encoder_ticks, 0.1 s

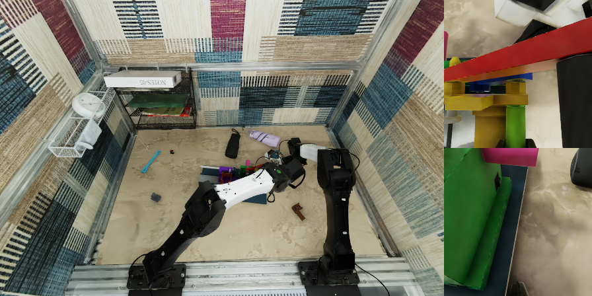R joints 2 139 96 -44 -62 -86, 442 -142 12, -1 88 -48, 100 0 -2, 0. L joints -62 134 120 -55 -28 -46, 329 -129 104, 56 -6 -83, -15 -99 -3, 13. Camera -109 69 863, 63 0 -78, -2 -100 -1
2068,3629,3141,1550,1347,1067,0,1343,3568,3418,1425,1727,1521,13

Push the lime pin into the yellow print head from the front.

2074,3623,3136,1532,1361,1067,0,1357,3551,3370,1487,1713,1525,0
